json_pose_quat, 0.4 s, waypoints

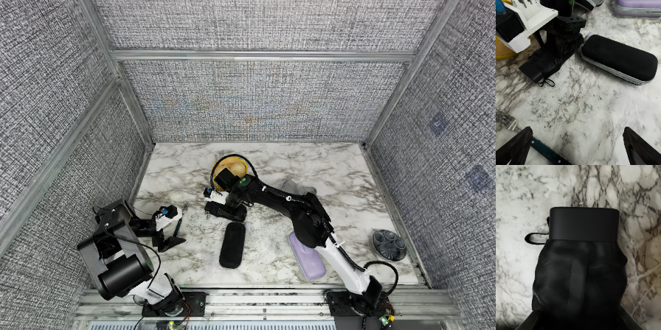R 340 156 21, 10 37 -92, 97 -26 0, 52. L 220 308 105, 27 -74 -61, -94 -35 1, 91. Camera -121 68 877, 64 -1 -77, 0 -100 0
{"right": {"position": [0.340, 0.156, 0.021], "rotation": [0.117, -0.779, -0.596, -0.155], "gripper": 0.052}, "left": {"position": [0.220, 0.308, 0.105], "rotation": [0.256, 0.739, -0.511, 0.357], "gripper": 0.091}}

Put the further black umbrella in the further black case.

{"right": {"position": [0.340, 0.156, 0.091], "rotation": [0.123, -0.778, -0.596, -0.158], "gripper": 0.039}, "left": {"position": [0.219, 0.307, 0.106], "rotation": [0.254, 0.737, -0.515, 0.358], "gripper": 0.092}}
